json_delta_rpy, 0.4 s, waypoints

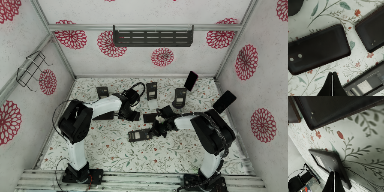R 251 -29 20, -3 70 -71, -23 -70 -68, 1. L 329 96 48, 17 -8 -98, -43 -90 0, 1. Camera -148 -35 867, 63 5 -78, 6 -100 -2

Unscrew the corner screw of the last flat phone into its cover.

{"right": {"position": {"x": -2.6, "y": -5.0, "z": -3.9}, "rotation": {"roll": -1.2, "pitch": 0.9, "yaw": -0.5}, "grip": 0.02}, "left": {"position": {"x": 20.4, "y": -7.8, "z": -15.9}, "rotation": {"roll": -2.0, "pitch": -4.2, "yaw": -4.4}, "grip": 0.00}}
